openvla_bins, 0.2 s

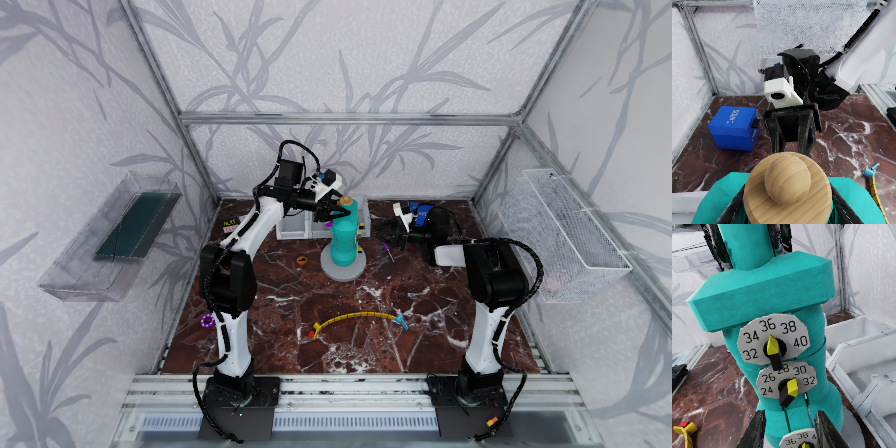R 131 23 879, -99 -8 7, 10 -58 81, 30. L 29 -49 798, 97 16 19, -1 77 -64, 38. Camera 887, 1 -63 -77

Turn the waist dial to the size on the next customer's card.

125 133 136 78 127 133 87 128 128 128 128 128 128 96
